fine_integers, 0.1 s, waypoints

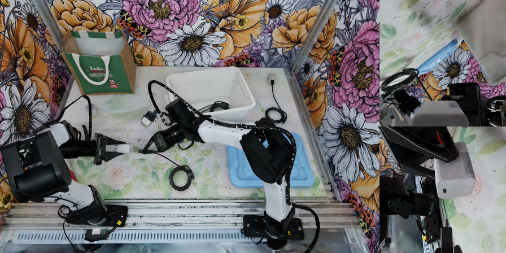R 203 154 128, -35 83 -42, 58 -15 -80, 8. L 211 246 114, 30 -87 -39, 79 0 61, 34. Camera -162 -7 844, 55 2 -83, 6 -100 2
20346,15361,12752,-18063,-8727,-619,805,21094,24582,11372,16550,11074,-3300,3388

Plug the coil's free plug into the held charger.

20334,15325,12497,-18144,-8719,-557,0,21129,24257,11263,16450,10865,-3360,0
